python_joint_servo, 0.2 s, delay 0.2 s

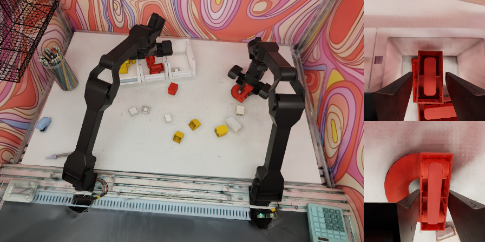R joints 3 129 104 -65 0 39, 431 -278 22, 0 0 -100, -58 -82 0, 27. L joints -20 143 130 -50 -17 -30, 570 152 60, 51 12 -85, 24 -97 1, 39. Camera -159 -29 811, 47 2 -88, 8 -100 2
right.servo_j([0.060, 2.246, 1.809, -1.131, 0.000, 0.677])
right.gripper.move(0.027)
left.servo_j([-0.345, 2.492, 2.267, -0.873, -0.288, -0.519])
left.gripper.move(0.039)

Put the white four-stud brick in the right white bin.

right.servo_j([0.167, 2.222, 1.910, -1.257, 0.000, 0.783])
right.gripper.move(0.000)
left.servo_j([-0.329, 2.261, 2.040, -0.875, -0.214, -0.278])
left.gripper.move(0.049)
